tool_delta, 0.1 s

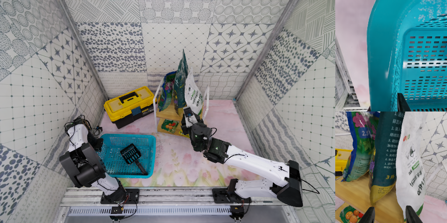R 113 539 421, -14 13 98, 94 -30 18, 37. L -402 780 334, 1 100 -4, 100 -1 -1, 21. Camera 878, 1 77 63, 100 -2 0

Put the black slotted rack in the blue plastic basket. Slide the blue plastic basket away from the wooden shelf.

R534526501486510511500 L526485492505520498498
